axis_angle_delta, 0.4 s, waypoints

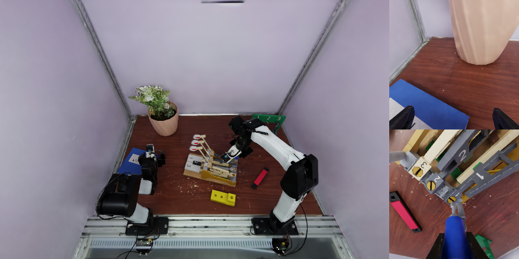R 309 -155 155, 6 0 -100, 83 55 5, 23. L 358 325 95, 94 19 -28, 17 -98 -8, 86. Camera -123 67 884, 64 1 -77, 0 -100 -1

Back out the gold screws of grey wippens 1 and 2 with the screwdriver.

right position: -1.2 0.0 1.3; rotation: 0.04 0.00 -1.00 29.1; gripper: 1.2
left position: 0.0 0.0 0.0; rotation: -0.75 -0.61 0.25 0.1
